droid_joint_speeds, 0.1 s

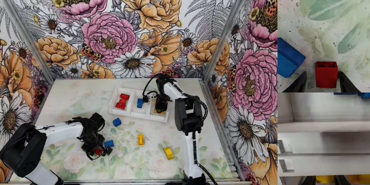R joints 11 131 106 -62 -6 -67, 443 -200 38, 4 11 -99, 98 -20 2, 30. L joints -32 93 48 -44 8 87, 201 152 16, -6 -12 -99, -87 48 -1, 56. Camera -146 -68 885, 65 0 -76, -1 -100 0

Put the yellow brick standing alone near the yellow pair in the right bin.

[0.01, -0.01, -0.01, 0.01, -0.02, 0.00, 1.00, 0.01, 0.01, 0.00, 0.02, 0.00, 0.01, 0.37]
